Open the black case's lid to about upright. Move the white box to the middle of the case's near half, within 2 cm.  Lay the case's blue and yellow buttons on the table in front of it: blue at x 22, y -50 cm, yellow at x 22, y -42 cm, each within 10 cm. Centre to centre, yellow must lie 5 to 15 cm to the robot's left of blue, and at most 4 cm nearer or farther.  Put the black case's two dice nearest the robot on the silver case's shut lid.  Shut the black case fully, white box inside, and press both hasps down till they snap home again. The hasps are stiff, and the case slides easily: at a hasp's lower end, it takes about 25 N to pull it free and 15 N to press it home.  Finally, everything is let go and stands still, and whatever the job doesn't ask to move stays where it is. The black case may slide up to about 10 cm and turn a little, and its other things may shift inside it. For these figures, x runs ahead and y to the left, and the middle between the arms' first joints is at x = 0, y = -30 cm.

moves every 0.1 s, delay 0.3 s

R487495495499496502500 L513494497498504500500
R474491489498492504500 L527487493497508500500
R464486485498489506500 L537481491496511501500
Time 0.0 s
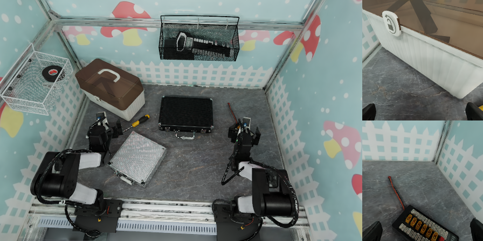C558 R588706371538526589592480466097 L414714381485534593599499516097

R460495485495488507500 L541481490496512501500
R462512485490489506500 L541488490494512501500
R464525485486489506500 L540493490492512501500
R464528484485490505500 L540495490492512502500
R465525484485490506500 L541494490493512502500
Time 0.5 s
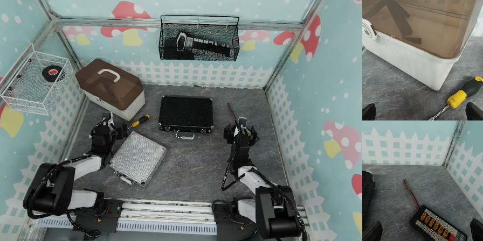C558 R578701368528527592596484475097 L426709377497537593600500504097

R465522484486490506500 L541495490494512501500
R464519484487490506500 L540494490495511501500
R461515485489489507500 L540492490495511501500
R459511486491489508500 L540490491496511500500
R463508489493490508500 L541488491496511500500
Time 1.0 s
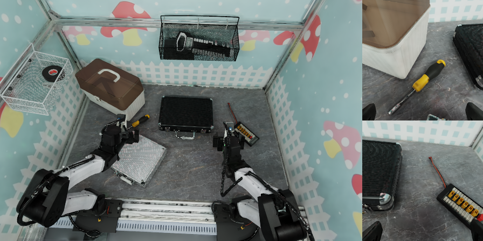C558 R564712363513545588599487493097 L444710372513547587599502484097

R467507491494491507500 L540489491496511500500
R471507494495493506500 L539490491495510500500
R478504497496495505500 L527493494496507500500
R484501499498497505500 L523495495496506500500
R488497501500498504500 L520496496496505500500
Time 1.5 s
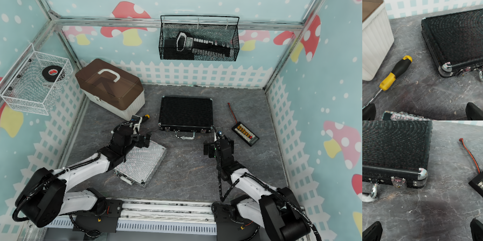C558 R550719357497556583599493508097 L461708366527552581594502467097

R488496502500498504500 L522494496497506500500
R489496502500498503500 L520492497498505499500
R490495502501498503500 L517492498498504499500
R490494503501498503500 L514493499498504499500
R491494503501498503500 L513493499499503499500
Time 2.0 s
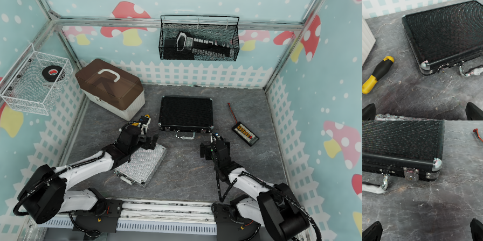C558 R546722355493560580599497512097 L470707363534557575591502458097

R491495503501498503500 L513493499499503499500
R491494503501498503500 L514493499499503499500
R491494503501498502500 L513492500499503499500
R492494503502499502500 L509492501
R492493503 L507493501
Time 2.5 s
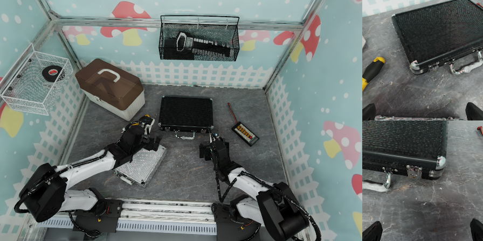C558 R545723355491560579599498513097 L474707362536559572589501454097

R493493504 L505494501
R495493504 L505493502
R496493505 L505493502
R497492505 L505493502
R497493504 L504493502
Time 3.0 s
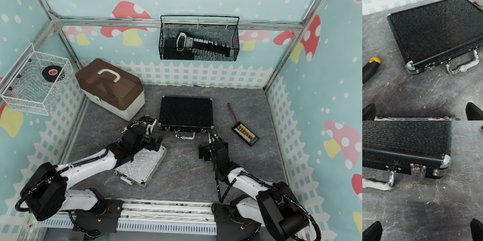C558 R544723355490561579599498514097 L475707361537559571588501453097

R499496503 L503496501
R500498501
hold
hold
hold
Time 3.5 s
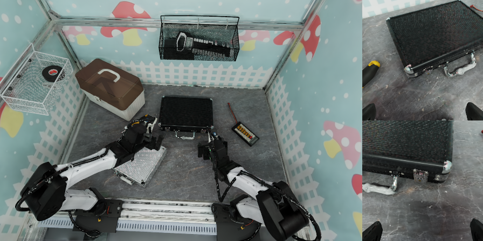C558 R543721356489559580599499514097 L476705362538558572588500453097

hold
R495507512497504500460
R490514524494508500460
R489517528493509500469
R490517529494511501489
R493515526495511501495
R493516524495511500500
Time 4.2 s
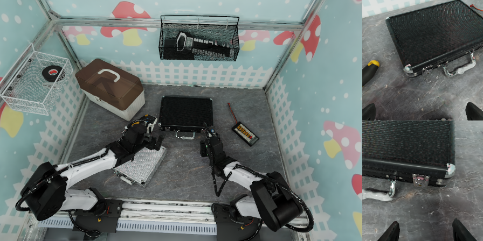C558 R540725362494563577600499509053 L476705362538559571588500453097

R497515515495509499500
R502516509495507499500
R506518505495505498500
R506519504495503498500
R507517503496503498500
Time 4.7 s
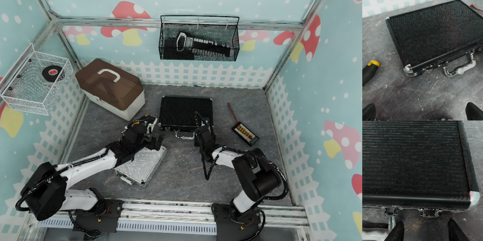C558 R537728373500565576600501499047 L476705362538559571588500453097

R506513504497503499500
R506510504498502499500
R506508506
R507508507
R506508507
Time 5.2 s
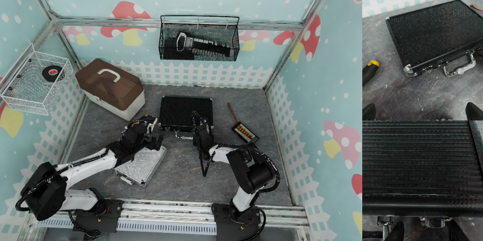C558 R536732374502568574600500497047 L476705362538559571588500453097

R506507504
R505506503
R505504502
R505503503
R505503502
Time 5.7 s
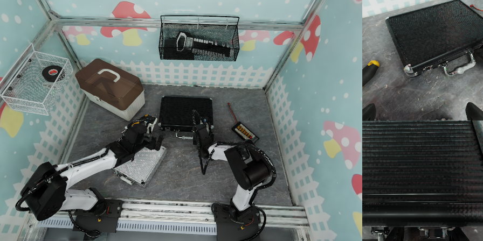C558 R537734376504568573600500495047 L476705362538559571588500453097

R505504502
R504503502
R502502501
hold
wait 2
R500500501500500500460 L500500500500500500460
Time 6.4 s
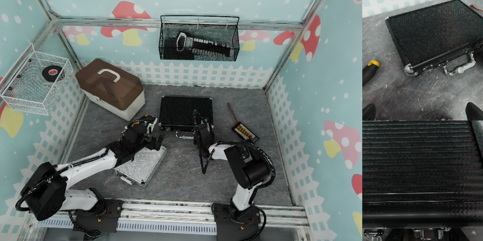C558 R538735376504569573600500495047 L476705362538559571588500453097

R500500500500500500460 L500500500500500500460
R500500500500500500474 L500500500500500500470
R499500500500500500476 L500500500500500500490
R499500499500500500476 L500500500500500500495
R499500499500500500476
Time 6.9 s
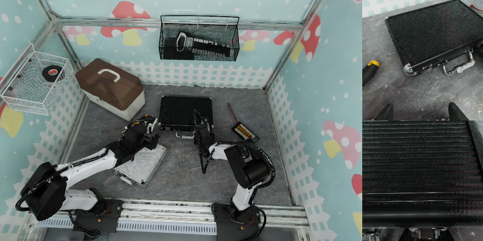C558 R538735377504568573600499495025 L476705362538559571588500453053

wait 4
R500500498494500500490
R501500497488500500490
R500499495483500500490
R500499493480500500490
R501499491479500500490
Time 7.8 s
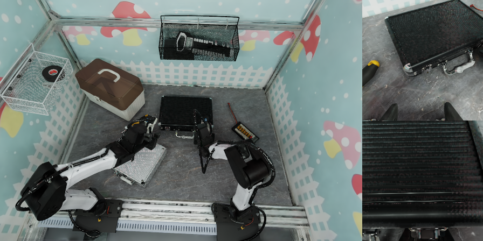C558 R538735377504571570600499494025 L476705362538559571588500453049

R501502488478499500490
R502504484476498499490
R502506481475498499490
R502507479476497499490 L498506501
R502509477477497498490 L496510501500501500500
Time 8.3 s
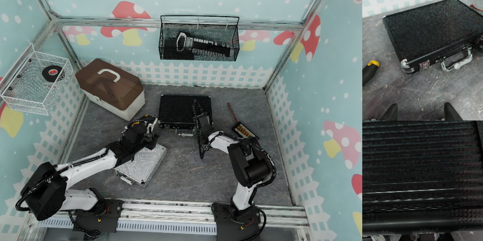C558 R537732379503583555600501492024 L476705362538559571588500453049

R503511475478497498490 L495514502
R503512475480497498490 L494516500500502500500
R504512474481497498490 L491518500
R501512475481499498490 L491517499
R497511477480501499490 L492515500
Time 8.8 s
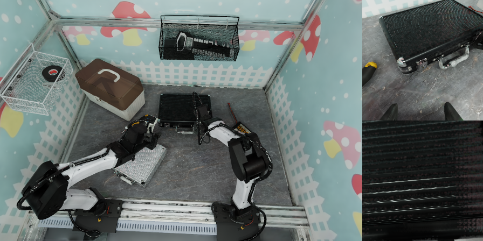C558 R537730380503590543600501491024 L477706362540558571588499452049

R496511478480503499490 L493515499500502502500
R496510479483504500490 L493514499
R497504483488503500490 L493512498
R498500485492502500490 L494510498
R499500486494502500490 L494510498
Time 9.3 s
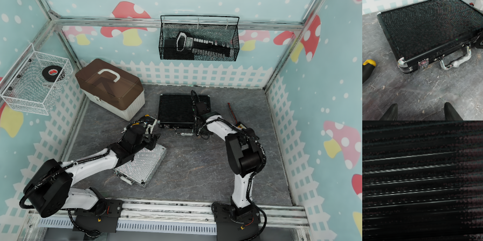C558 R536734377503596527599500489024 L476710363541558571587499451049

R499500487494502500490 L493510498
R499500487494501500490 L493510497
R499500487494501500490 L494509497
R499500489495501500490 L497504499
R500500492497501500490
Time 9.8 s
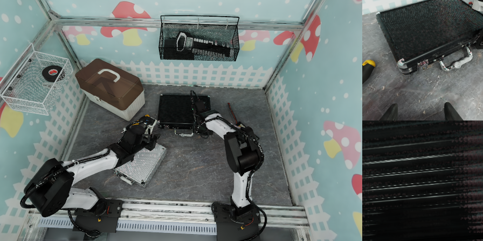C558 R536734377503597524599500488024 L475711363541558570587499450049

R500500494
R500500496
R501500497
R501500497
R501500497
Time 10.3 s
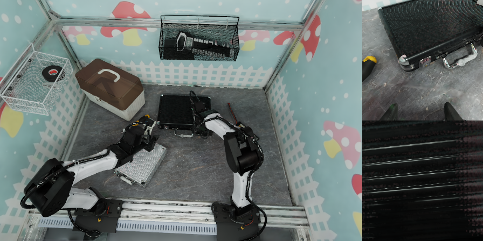C558 R536734375504597522599499487024 L474712363541559570587500450049

R501500497
R501500497
R501500497
R501500497
R501500497
R501500497
R501500498
R501500498
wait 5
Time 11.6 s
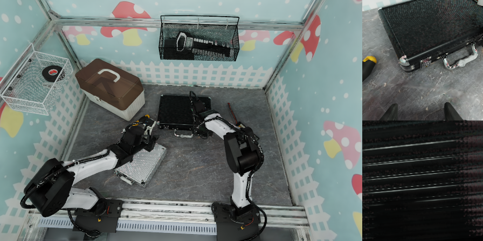C558 R536734374504598522599499486024 L474712363541559570587500450049

L508506507497493500500
L516512514494486501500
L521514522492480501500
L521511524492476501500
L515510525491473501500
L512513524490471502500
L509521521490473503500
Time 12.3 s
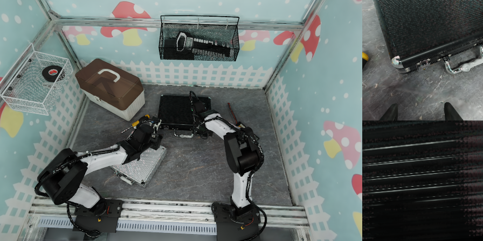C558 R536734374504598522599499486024 L481718368531565570592498461049

L505526516491476504500
L499525508493482504500
L494523503495487504500
L493518502498492503500
L495515503500495502500
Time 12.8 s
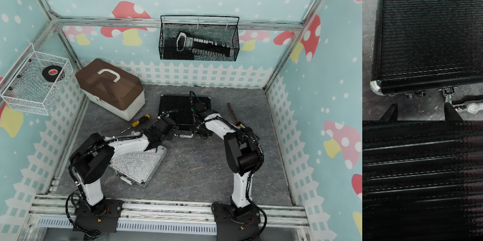C558 R536734374504598522599499486024 L488725378511573568599497488049

L497513505501496502500
L498511505501497502500
L497509504501497502500
L497506506501498502500
L497505508502498501500
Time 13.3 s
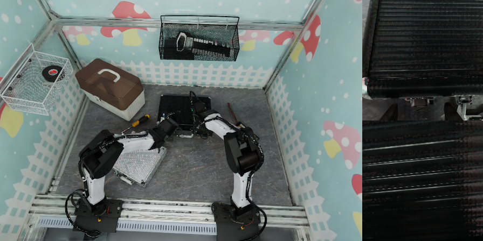C558 R536734374504598522599499486024 L488731378507575566600498493049

L497505510502498502500
L498505509501498502500
L499503507
L500499506
L499498505
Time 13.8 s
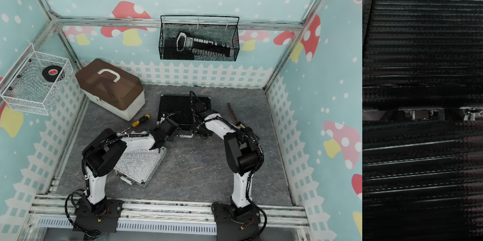C558 R536734374504598522599499486024 L487734379506575566600498494049

L499498504
L499499503
L499499503
L498499503
L499499503
L498499502
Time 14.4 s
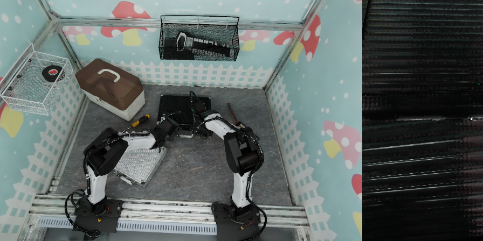C558 R536734374504598522599499486024 L487735380505575566600498494049

L499498502
L499498502
L499498502
L499498502
L499498502
R500500500500499500518 L500498502502499500460
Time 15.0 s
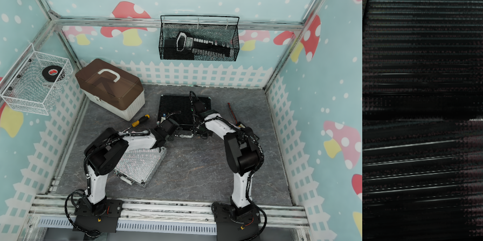C558 R536734374504598522599499486024 L487735380504575566600499494049

R500500500500499500518 L500498502502499500460
R500500500500500500516 L502498501501500498473
R498499505 L501498501500500499477
R497498508503502502500 L501498500500500499477
R497498508503502502500 L501498500500500499477
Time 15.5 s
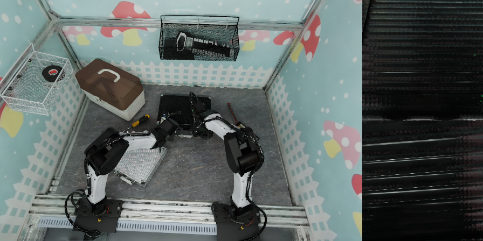C558 R536734372504598519599498488041 L487735381503575567600500495025

R496488500505502502500
R495478492507501501500
R493477490514501500500 L501498499494500499490
R490481495520501499500 L501498497488500499490
R489491502524501498500 L501498495482500499490
R490497510526502498500 L500498494479500499490
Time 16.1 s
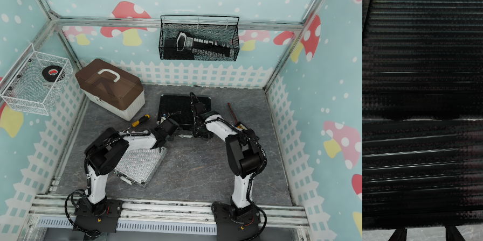C558 R535731370503598521599500489041 L487735381503575566600500495025

R490497516528503499500 L499497491478500499490
R489493519530504500500 L498501487476500499490
R487488522532504500500 L498505482474500499490
R486486522533503501500 L498508479472500499490
R486485522534503501500 L496510476470500499490
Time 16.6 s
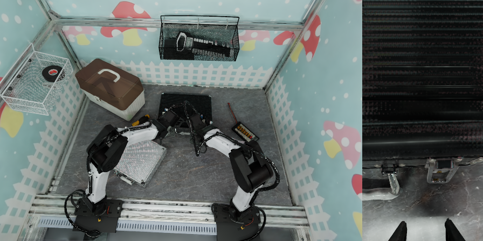C558 R532730366505590544600498492041 L488732383502584553600501495024

R488484521534504501500 L495511473468500499490
R487481520534504501500 L494513470469500499490
R486481520534503501500 L494513468471500499490
R491486517525503501500 L494513468476499499490
R493491514523503500500 L495511470479499498490
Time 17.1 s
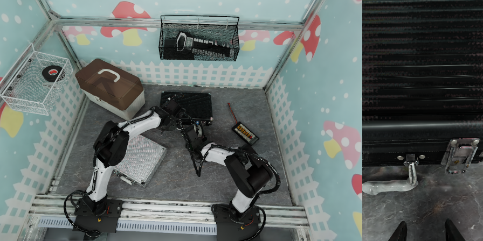C558 R527730368506571570600498493041 L488730385501593536600502494024

R494490513523503500500 L495509471480498498490
R493492509521503500500 L495508471481498498490
R493493508521502500500 L496508472482498498490
R492490508523502501500 L496508472483498498490
R494491507522503501500 L496508473483498498490
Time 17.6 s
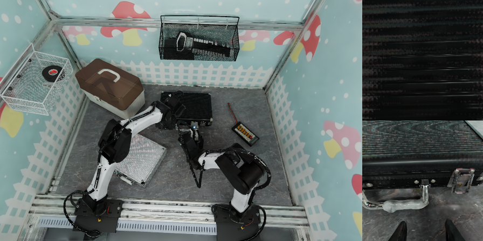C558 R523728372507547588600499493041 L488731384500597525600502493024

R496491505516503501500 L496507473484498498490
R499489505511503502500 L497507474485498498490
R501489504508503502500 L499505479489498498490
R502495502505502501500 L501503485492499498490
R502499501503502500500 L502502490495500498490
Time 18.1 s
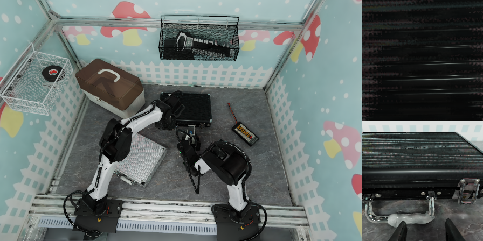C558 R520726373507530595600499493041 L487732381499599517600502494024

R502503500 L503501494497500498490
R502505499 L504501498
R501504499 L504501499
R500502499 L504500500
L504500501
